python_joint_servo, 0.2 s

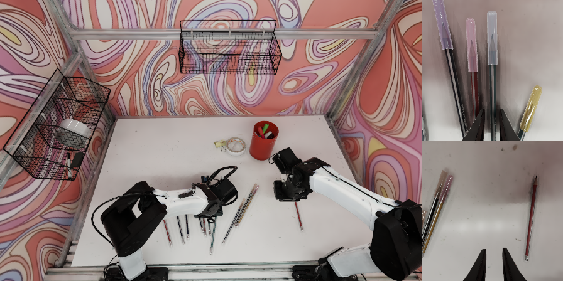R joints 25 83 56 -55 5 25, 248 -203 91, 16 -1 -99, -1 -100 1, 18. L joints -52 101 55 -33 -17 -56, 237 78 14, 33 5 -94, 10 -99 -2, 18. Camera -117 64 875, 63 -1 -78, -1 -100 0
right.servo_j([0.441, 1.451, 0.979, -0.958, 0.081, 0.444])
right.gripper.move(0.018)
left.servo_j([-0.915, 1.770, 0.956, -0.582, -0.305, -0.983])
left.gripper.move(0.018)

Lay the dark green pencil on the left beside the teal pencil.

left.servo_j([-0.914, 1.770, 0.950, -0.567, -0.300, -0.984])
left.gripper.move(0.008)
